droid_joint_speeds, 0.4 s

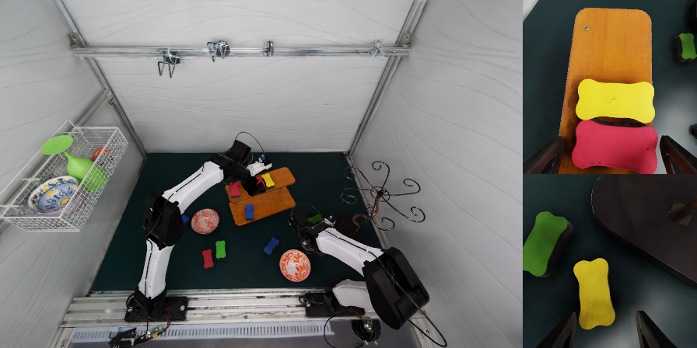R joints 29 73 32 -40 33 70, 219 -291 44, 37 -42 -83, -71 -70 3, 53. L joints -34 125 117 -49 18 25, 423 -48 167, 25 -55 -80, -91 -42 1, 89. Camera -131 -45 879, 64 -2 -76, -2 -100 1

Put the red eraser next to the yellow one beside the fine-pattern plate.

[0.02, -0.03, 0.06, -0.03, 0.00, 0.00, 0.40, -0.01, 0.02, 0.02, -0.02, 0.02, 0.04, 0.00]
